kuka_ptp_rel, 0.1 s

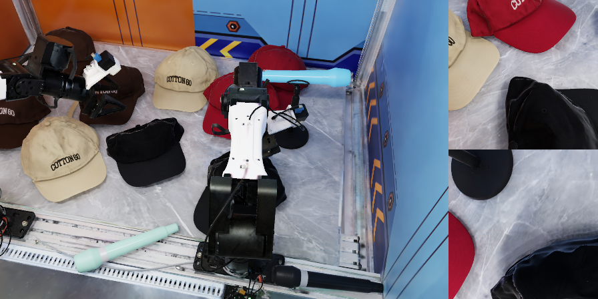R joints 7 58 52 -56 14 69, 243 -317 168, 48 -20 -86, -82 -46 -35, 71. L joints -32 74 50 -13 18 21, 295 57 194, 49 -67 -56, -85 -52 -12, 70. Camera -423 -351 881, 65 12 -75, 19 -98 0

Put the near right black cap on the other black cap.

R: PTP_REL {A1 -1.00, A2 0.10, A3 0.44, A4 -1.21, A5 -1.13, A6 0.98}
R: GRIP(65.6)
L: PTP_REL {A1 -1.05, A2 1.44, A3 1.54, A4 -0.70, A5 0.75, A6 0.50}
L: GRIP(66.9)
